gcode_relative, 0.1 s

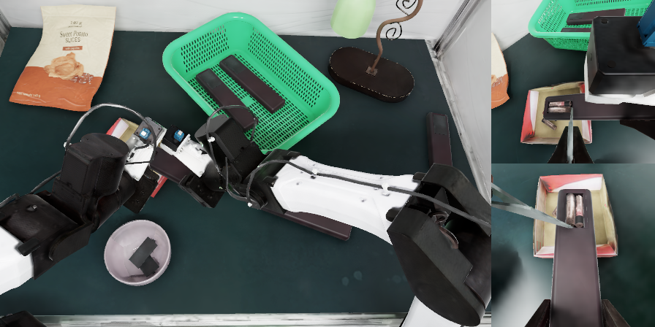R 309 75 76, 34 58 -74, 87 -50 1, 47. L 301 153 150, 75 -21 -62, -48 -82 -30, 4. Camera -7 6 728, 47 -5 -88, -1 -100 5

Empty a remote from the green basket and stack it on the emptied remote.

T1 G91 G1 X0.3 Y0.0 Z0.0 A0.0 B0.0 C0.0 S0.1
T2 G91 G1 X-0.4 Y-0.3 Z-0.3 A0.6 B-0.4 C-0.1 S0.0
